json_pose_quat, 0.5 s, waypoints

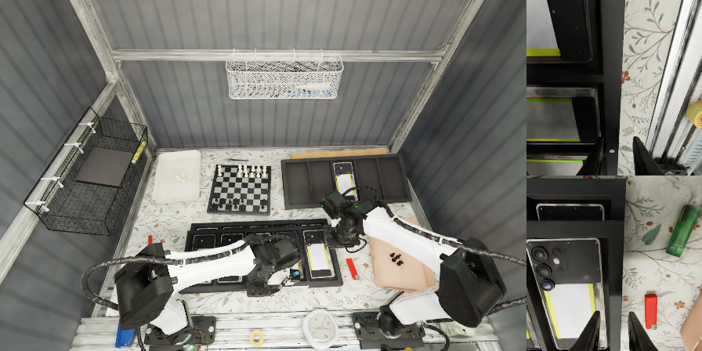R 231 -179 86, 15 0 -99, 2 -100 0, 29. L 105 76 74, -1 1 -100, -100 -2 1, 31. Camera -120 68 883, 63 -2 -78, -2 -100 0
{"right": {"position": [0.231, -0.179, 0.086], "rotation": [0.001, 0.997, 0.008, 0.074], "gripper": 0.029}, "left": {"position": [0.105, 0.076, 0.074], "rotation": [0.002, -0.716, 0.699, 0.007], "gripper": 0.031}}

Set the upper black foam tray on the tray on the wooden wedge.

{"right": {"rotation": [0.001, 0.997, 0.009, 0.075], "gripper": 0.028}, "left": {"position": [0.109, 0.074, 0.080], "rotation": [0.004, -0.718, 0.696, 0.000]}}
